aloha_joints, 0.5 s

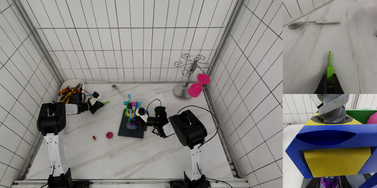R joints 22 117 44 56 -53 -13, 348 -11 94, 22 96 -18, 97 -22 0, 28. L joints 5 133 78 8 47 39, 524 226 15, 51 -70 -50, -81 -59 -1, 9. Camera -126 -65 893, 65 0 -76, 0 -100 -1
[0.086, 2.330, 1.361, 0.140, 0.828, 0.686, 0.10, 0.391, 2.043, 0.767, 0.976, -0.919, -0.230, 0.30]

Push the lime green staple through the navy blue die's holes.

[0.061, 2.156, 1.153, 0.338, 0.863, 0.804, 0.00, 0.391, 2.043, 0.767, 0.976, -0.919, -0.230, 0.00]
